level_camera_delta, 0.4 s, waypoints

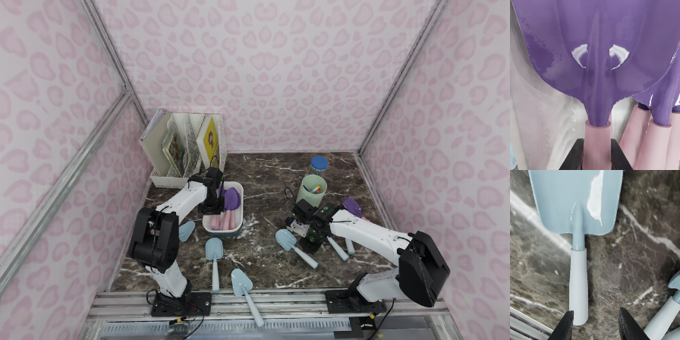R 216 820 298, 0 100 0, 66 0 75, 34. L -165 820 442, 1 99 13, 100 -2 5, 22. Camera 894, 1 77 64, 100 -1 0

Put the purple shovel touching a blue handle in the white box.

R500500500500500500501 L507500504502503497478
